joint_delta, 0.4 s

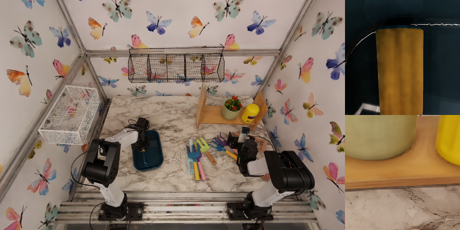R joints 1 93 15 62 8 0, 371 -322 96, 95 -13 -28, -13 -99 3, 93. L joints -14 101 59 -37 -5 -28, 330 237 34, 21 5 -98, 24 -97 0, 33. Camera -108 55 894, 62 0 -79, 0 -100 -1

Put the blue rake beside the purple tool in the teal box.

L501491521465502500501
